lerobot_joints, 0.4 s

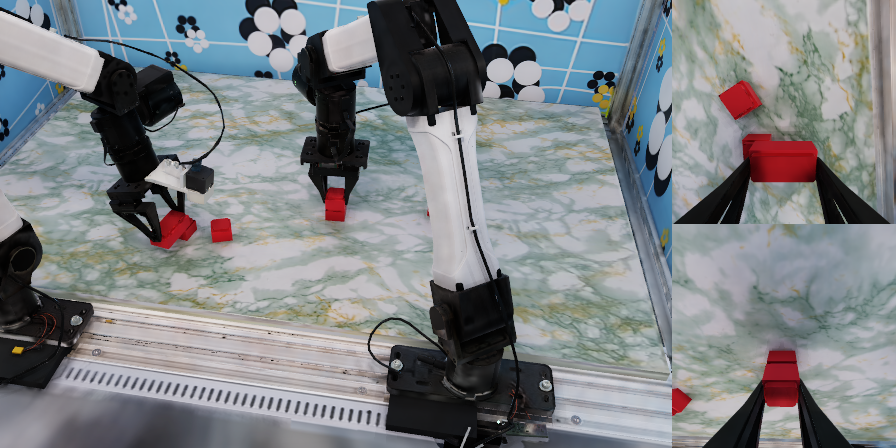R joints 36 118 87 -61 0 32, 310 -82 44, -1 -1 -100, 5 -100 1, 30. L joints -25 84 45 -47 16 75, 195 160 47, -6 -28 -96, -98 18 0, 62. Camera -537 -229 687, 76 13 -63, 17 -98 0
{"right_j1.pos": 35.5, "right_j2.pos": 117.8, "right_j3.pos": 87.5, "right_j4.pos": -60.5, "right_j5.pos": -0.3, "right_j6.pos": 32.2, "right_grip.pos": 33, "left_j1.pos": -25.2, "left_j2.pos": 83.5, "left_j3.pos": 45.1, "left_j4.pos": -47.0, "left_j5.pos": 16.0, "left_j6.pos": 74.5, "left_grip.pos": 67}

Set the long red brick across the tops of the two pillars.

{"right_j1.pos": 35.5, "right_j2.pos": 117.8, "right_j3.pos": 85.9, "right_j4.pos": -58.2, "right_j5.pos": -0.4, "right_j6.pos": 31.1, "right_grip.pos": 0, "left_j1.pos": -25.5, "left_j2.pos": 84.5, "left_j3.pos": 44.5, "left_j4.pos": -45.8, "left_j5.pos": 15.5, "left_j6.pos": 73.7, "left_grip.pos": 23}
